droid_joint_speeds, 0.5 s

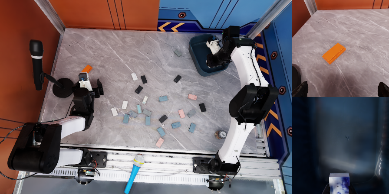R joints -1 135 121 -62 -5 -19, 516 -303 74, 25 8 -97, 32 -95 0, 23. L joints -3 91 20 47 -17 1, 374 331 74, 89 24 -39, 21 -97 -12, 94. Camera 67 18 818, 31 2 -95, 5 -100 0

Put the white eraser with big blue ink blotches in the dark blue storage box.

[0.01, 0.18, 0.01, 0.17, 0.00, 0.00, 0.82, 0.00, 0.00, 0.00, 0.00, 0.00, 0.00, 0.00]
